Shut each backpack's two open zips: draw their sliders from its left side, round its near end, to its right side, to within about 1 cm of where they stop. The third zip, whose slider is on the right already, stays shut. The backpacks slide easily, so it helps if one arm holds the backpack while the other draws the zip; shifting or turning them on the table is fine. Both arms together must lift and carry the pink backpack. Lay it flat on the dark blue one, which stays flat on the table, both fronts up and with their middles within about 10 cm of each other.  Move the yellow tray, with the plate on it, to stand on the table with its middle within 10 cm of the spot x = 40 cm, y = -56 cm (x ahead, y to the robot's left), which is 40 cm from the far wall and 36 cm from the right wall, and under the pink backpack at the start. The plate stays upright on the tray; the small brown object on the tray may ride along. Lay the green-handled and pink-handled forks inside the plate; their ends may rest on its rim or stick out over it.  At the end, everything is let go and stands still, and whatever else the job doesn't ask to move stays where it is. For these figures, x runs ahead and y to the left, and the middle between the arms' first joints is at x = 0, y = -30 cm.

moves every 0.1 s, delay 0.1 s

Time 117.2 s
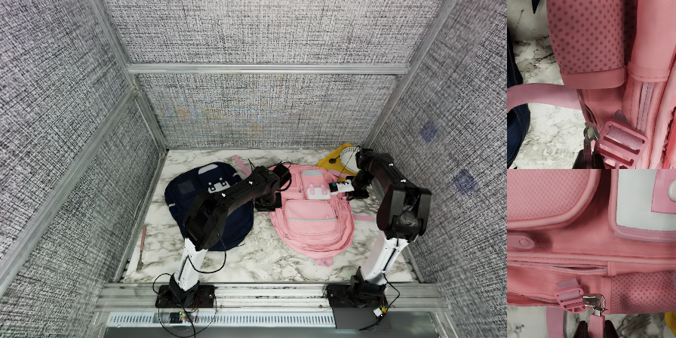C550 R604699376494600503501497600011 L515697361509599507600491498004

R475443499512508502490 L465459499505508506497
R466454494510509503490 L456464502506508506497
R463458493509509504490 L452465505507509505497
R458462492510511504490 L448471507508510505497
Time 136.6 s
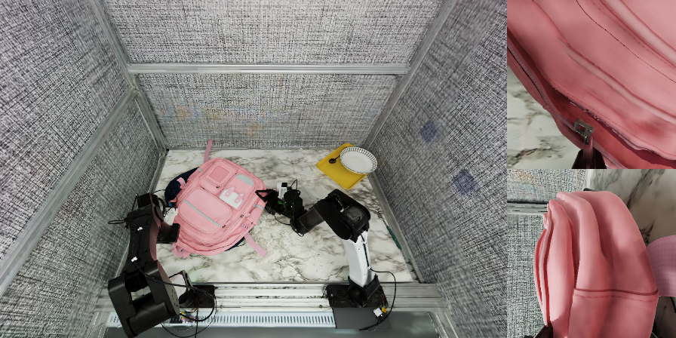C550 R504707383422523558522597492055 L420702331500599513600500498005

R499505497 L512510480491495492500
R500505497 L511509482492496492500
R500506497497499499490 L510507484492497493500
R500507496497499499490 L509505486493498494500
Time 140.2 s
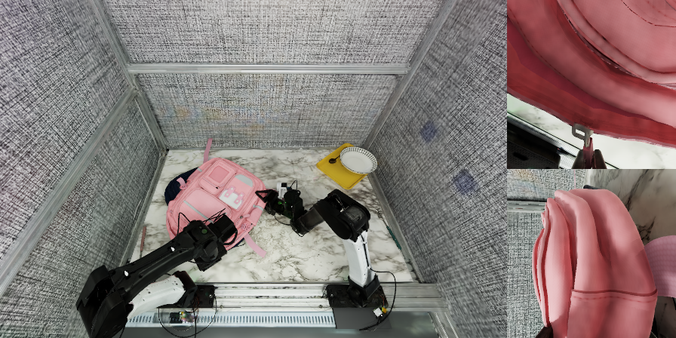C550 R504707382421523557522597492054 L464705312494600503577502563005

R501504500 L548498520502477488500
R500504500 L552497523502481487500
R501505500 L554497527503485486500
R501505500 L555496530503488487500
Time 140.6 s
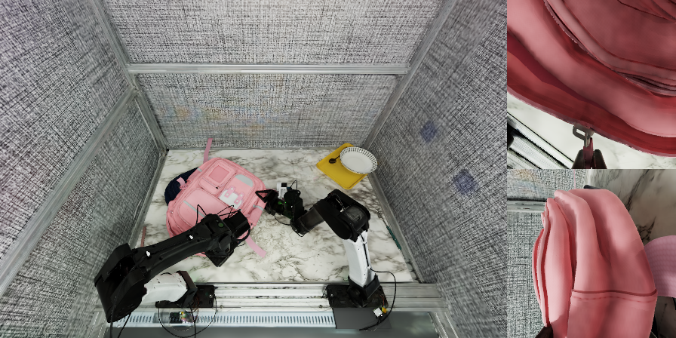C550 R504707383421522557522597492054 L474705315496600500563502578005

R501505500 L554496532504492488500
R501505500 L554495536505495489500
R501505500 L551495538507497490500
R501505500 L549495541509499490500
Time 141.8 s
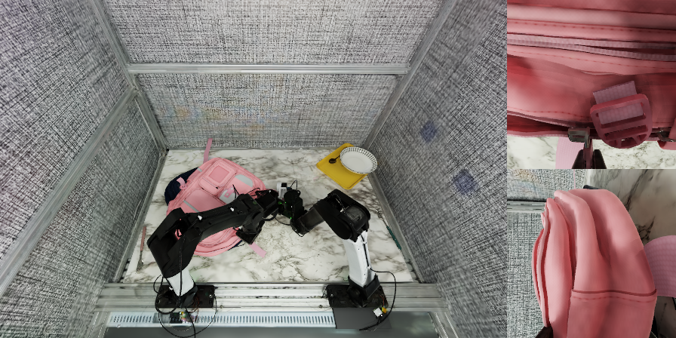C550 R504707383421523557522597491054 L497706335499600505556496583005

R500504499 L528489531512501491500
R501504499 L528489531512501492500
R501504500 L528489530512501492500
R501504500 L527489530513501492500
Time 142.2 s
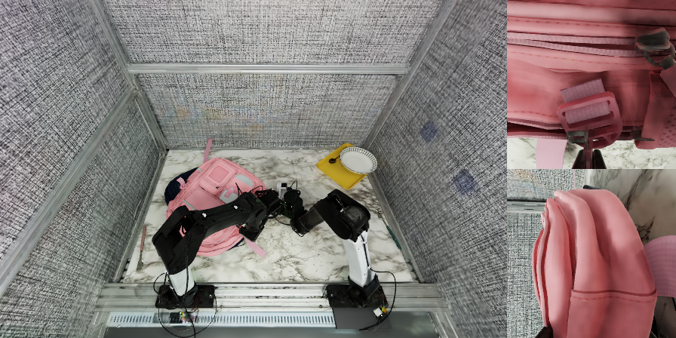C550 R504707383421523557522597491054 L499707338499600507556494583005

R501504499 L527488530513501491500
R501504499 L526488531513501492500
R501504499 L525488530513501492500
R501504499 L524488528512501492500
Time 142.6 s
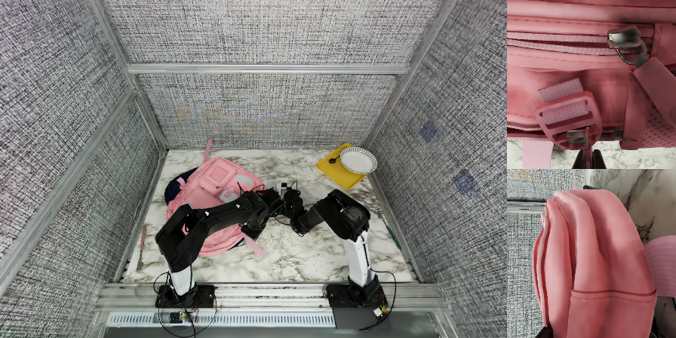C550 R504707383421523557522597491054 L501707340500600509556493583005

R501505499 L522487525512501492500
R500505499 L521487524511501492500
R500504499 L521487524511501492500
R501504499 L521487524511501492500
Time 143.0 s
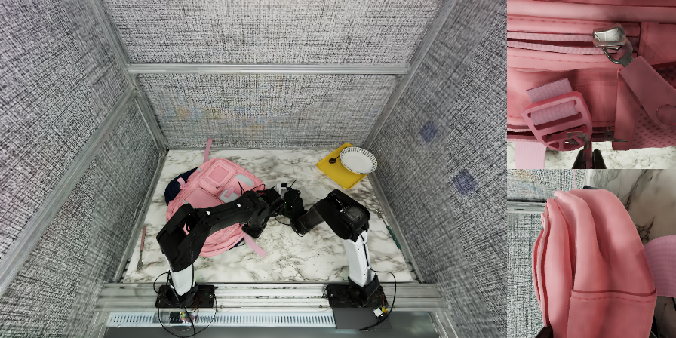C550 R504707383421523557522597491054 L502707341500599510556492583005

R501505499 L520488522510501493500
R501505499 L517490518509501493500
R501504499 L513493514507501495500
R501505499 L509496509505501496500
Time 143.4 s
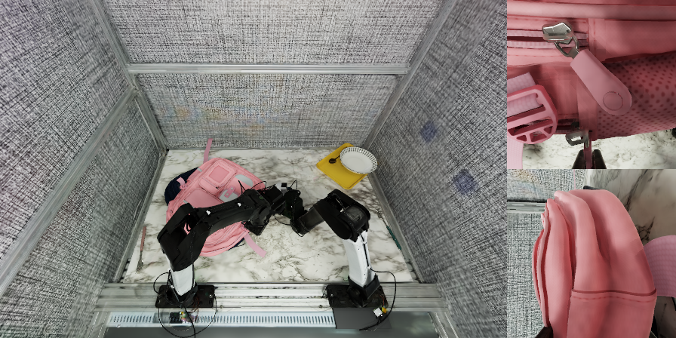C550 R504707383421523557522597491054 L505705344504599516556485582005

R500505499 L507496507504501497500
R501505499 L507496506503501497500
R500505499 L506497506503500497500
R501505499 L505497505503500497500
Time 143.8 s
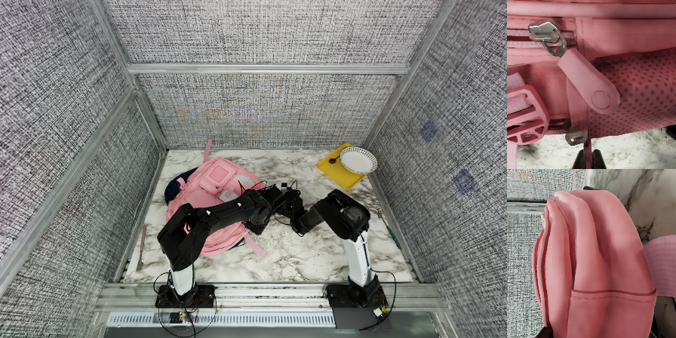C550 R504707383421523558522597491054 L505705345504598517556484581005

R500505499 L505497504502500498500
R500505498 L504497504
R500505498 L504497503
R500505498 L504497503
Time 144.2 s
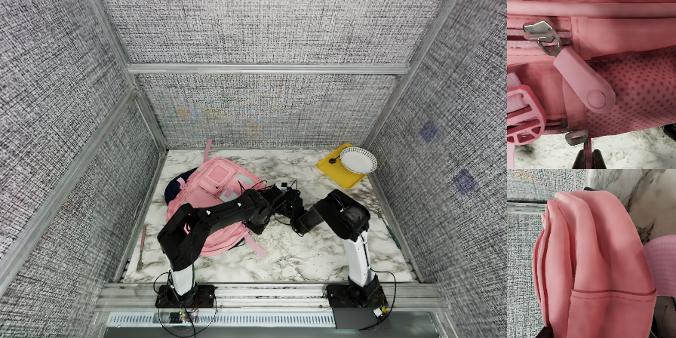C550 R504707383422522558522597492054 L505705345505598517556483581005

R500503499499499499531 L502499501501500499516
R500501499500500500531 L500500500500500500516
R499499499500500501526 L497501496498500501510
R494482501504498507500 L484509482491500507500
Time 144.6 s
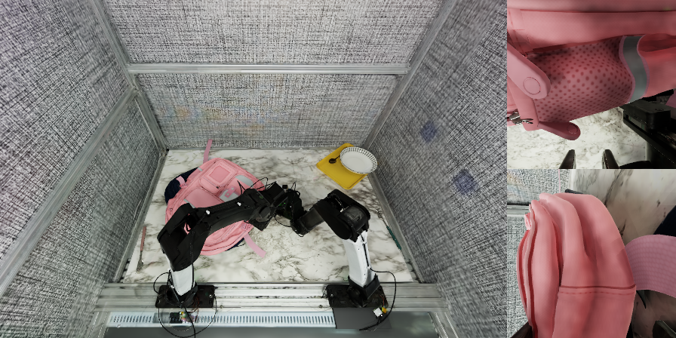C550 R506712382425530559528595488082 L511701352514595528554469578019

R504482495503498508500 L477499474487500510500
R512482488503498508500 L475485472486500511500
R518482484503498508500 L474478471486500511500
R520480483503497509500 L456484467484502513511
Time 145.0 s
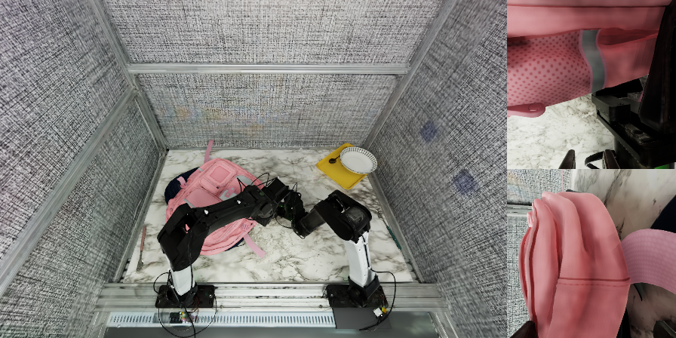C550 R509712379425530559529595489083 L514694355517593531553465577019

R520481483502497509500 L439494461482504516511
R521481483502496509500 L429499458480506518506
R513480489502496509500 L438507460480505516500
R512479489502496510500 L438517457479507517500
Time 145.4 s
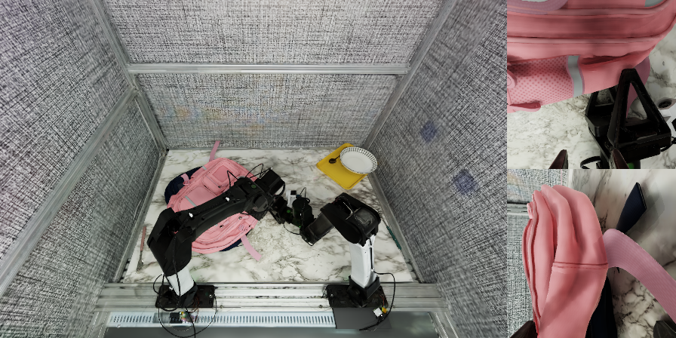C550 R516712373426531559530595489083 L505684355515593533556465575030

R514478487503496510500 L436524453477508517500
R511478489503496510500 L444525454478506515500
R512476489503496510500 L442520455478507514500
R505477494503496510500 L456518456479506511500
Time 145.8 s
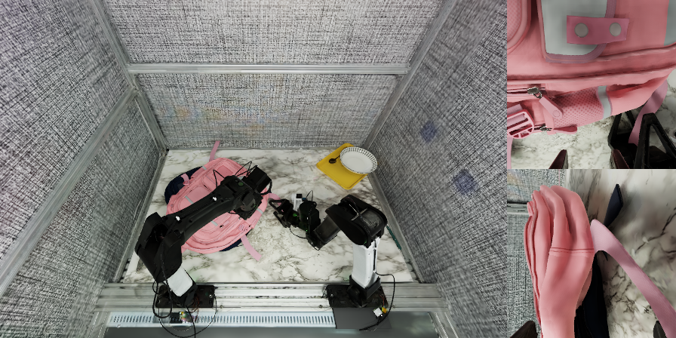C550 R521712370425531559530595488083 L494685354510595530562471573030

R510475498503494505460 L450520454478507512500
R513472505503491500460 L442520454477507512500
R517464510505489498463 L435521452477508513500
R507453512509490504484 L448519452477507511500
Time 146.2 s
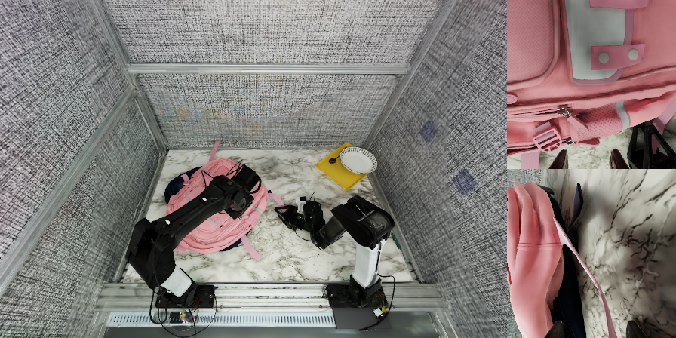C550 R530718367429545554541589480037 L483685354506596528567475570030

R494450512512491509491 L465519452478506509500
R492444517514490508500 L464520452477507508500
R499440521515489506500 L453521450476507509500
R506438523515487503500 L441520449476508510500
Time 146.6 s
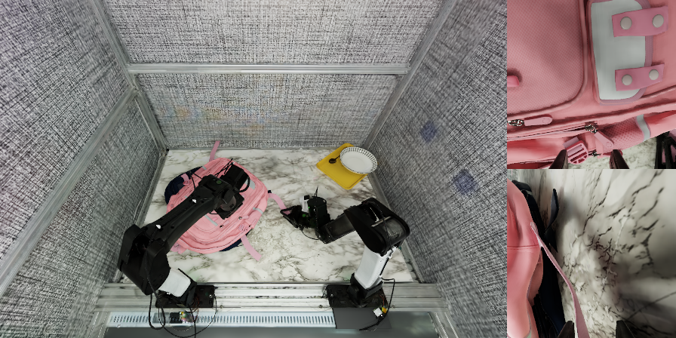C550 R534719366430555547551583479029 L474685353503596526571479567030

R502438525516490506500 L453518450477506508500
R500438525516489505500 L457518448476508508500
R502440525516488504500 L456519448475509507500
R506437528517487502500 L449519446474510507500
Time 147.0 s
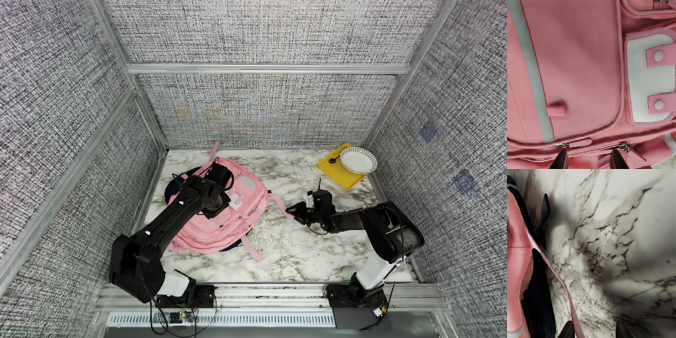C550 R540718366433563538561577481029 L462685352499597525576485564030

R502437530519491506500 L459518447476507505500
R502439529518490504500 L464517446476509504500
R504442529517489503500 L464518446475510504500
R509439535518489501500 L456518446474510504500
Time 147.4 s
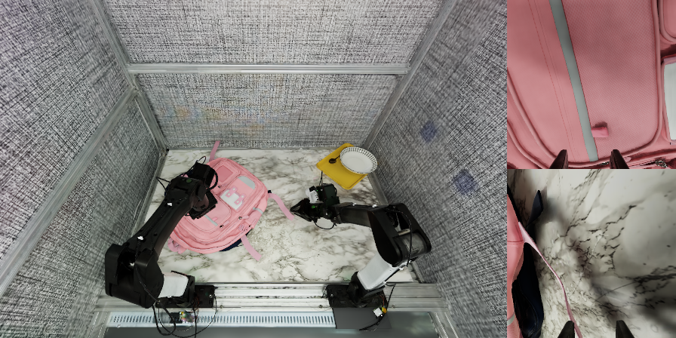C550 R545715367436571530570570485029 L449685351494597523579491560030

R505441536520492504500 L468518447475508503500
R505446533519492503500 L472517447476509502500
R507449533518491501500 L470517447476510501500
R512446541519491499500 L462516447476509501500
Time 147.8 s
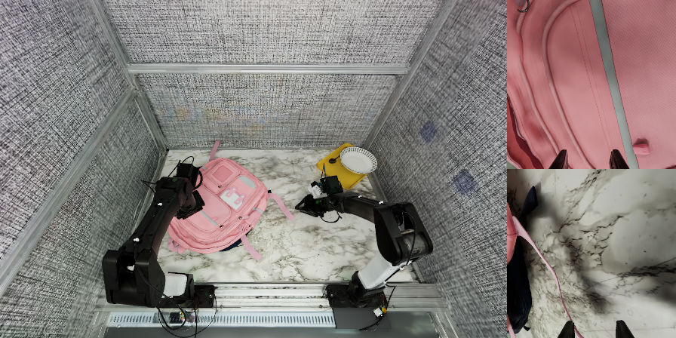C550 R551712367440577523578563493029 L436685350489597520583498556030

R507450543520494502500 L474516448476507500500
R509459540518495501500 L479516449476510499500
R512466538516494499500 L478516450476510498500
R517464545517494497500 L469516450476510498500
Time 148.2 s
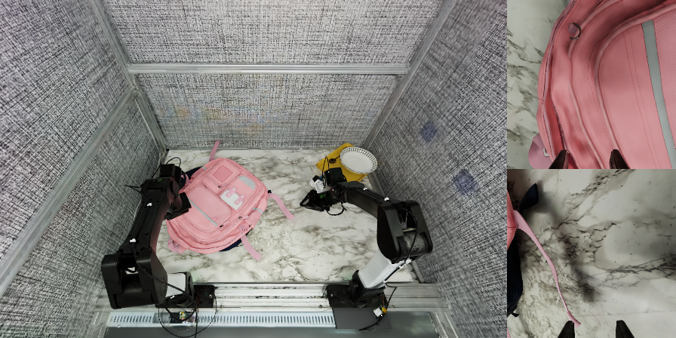C550 R556708369445582517583556501029 L423685348484597516586506551030

R511462547519497500500 L482516453478507496500
R511465546519496499500 L486516456478509495500
R513468546518496497500 L484515459479510494500
R518469551519495495500 L476515460479510494500
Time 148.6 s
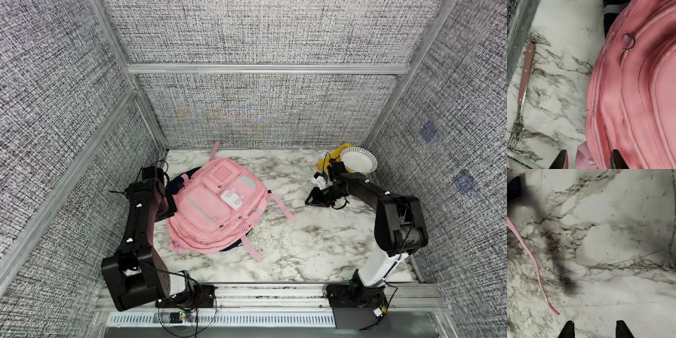C550 R562707372452587511588547509029 L411686344479597511588514545030

R513469549520498498500 L487513464481507494500
R514470549519498498500 L490513467483509493500
R515472550519498497500 L488513468483509493500
R519472556520497495500 L479514467483509492500
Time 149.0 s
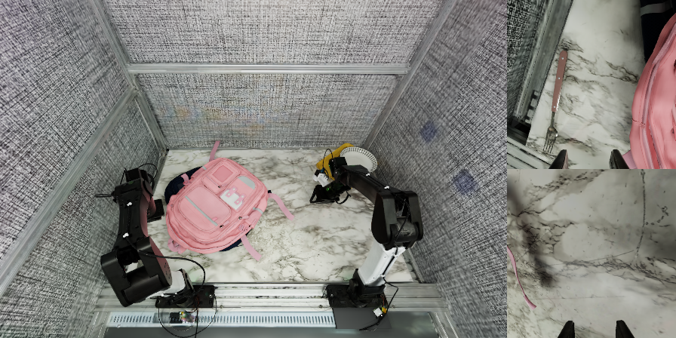C550 R568707374461592507591537518029 L399686341474596508590521539030

R514473552520500498500 L490514469484507491500
R515474551520499497500 L496524471485508491500
R517475552520498495500 L498533472485509491500
R520475557520498493500 L496541472485509490500
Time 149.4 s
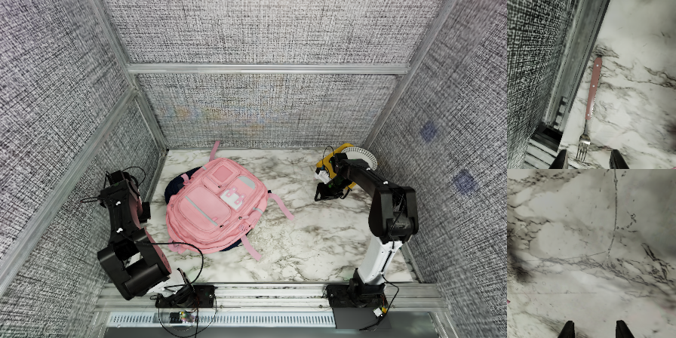C550 R574707377470595503592528527029 L387687340468595506590528533030

R523477558520498492500 L501554470483508490500
R524478557520498492500 L510561473484509489500
R525479556520497492500 L516564476485509490500
R517478553521500496500 L519549477488506489500
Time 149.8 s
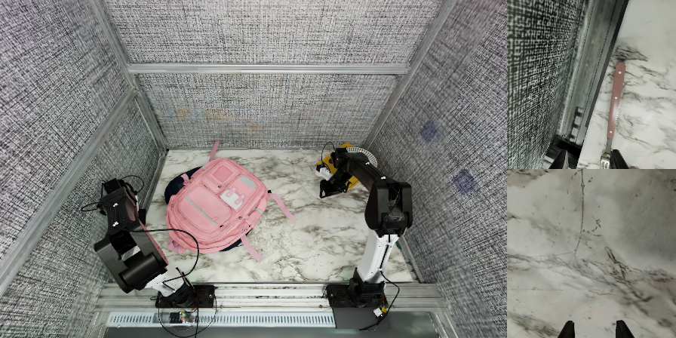C550 R582707381483599500592515537029 L381699338466594501591533523030

R521479555521499493500 L521533479490503489500
R527480559521497490500 L523521479491501488500
R533482566522495486500 L526520476491500487500
R536485568522494484500 L529521473489499485500
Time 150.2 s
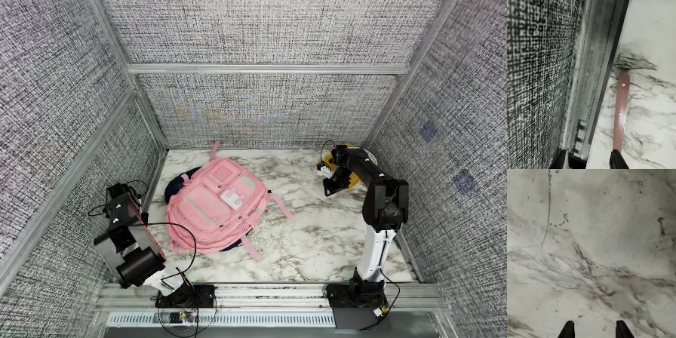C550 R589707386497600499588503548029 L379702340462593503591536520030

R526484559521498489500 L530521472489499484500
R521486561522498490500 L529519473489499485500
R517487561523499491500 L526516476490499486500
R516489565523499491500 L522511481492499489500
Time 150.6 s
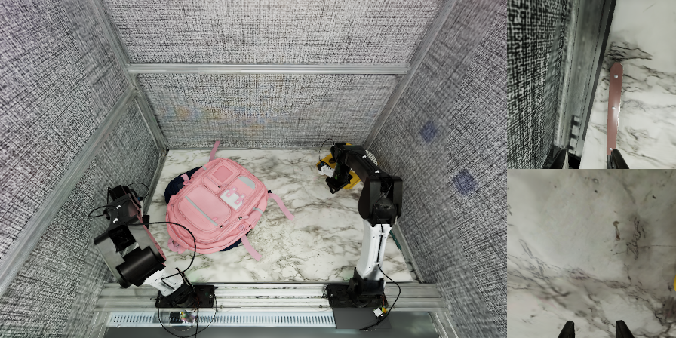C550 R597710391513599498580490559029 L382706337468595499593532519030

R510487560524501496500 L517507485494499492500
R507486560525502497500 L512504489495499495500
R503485558525503498500 L508502492497499497500
R501485561526503499500 L504500495
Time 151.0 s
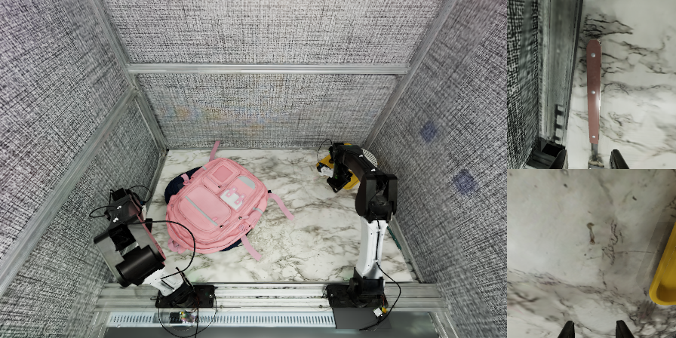C550 R602712393523597498575484565029 L385708333474596494595527518030

R499487561526504500500 L502499498
R499486559526504500500
R499485559527504500500 L499498501
R498485559527504501500 L499498501
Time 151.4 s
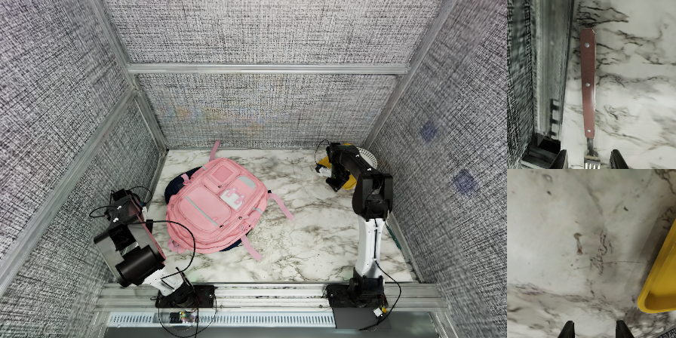C550 R603714396529596498570480569029 L386708333475597493595526518030

R498484559527505502500 L499498501
R497483557527506503500 L499498502
R496481554527507505500 L499498502
R495480552527507506500 L499498502
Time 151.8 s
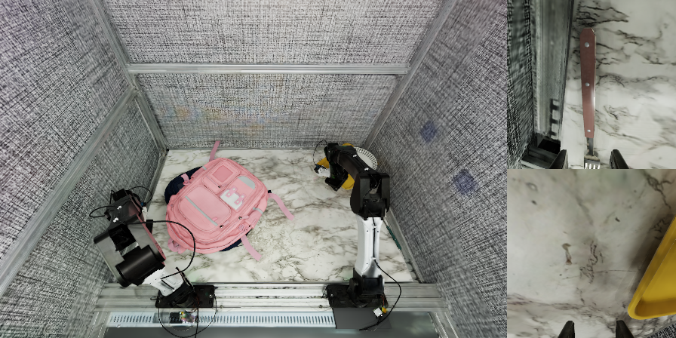C550 R603715398532595499567478570029 L386708333475597493595526518030

R495480552527507506500 L498498501
R495480552527507506500 L499498501
R495480552527508507500 L499499501
R495482548526507507500
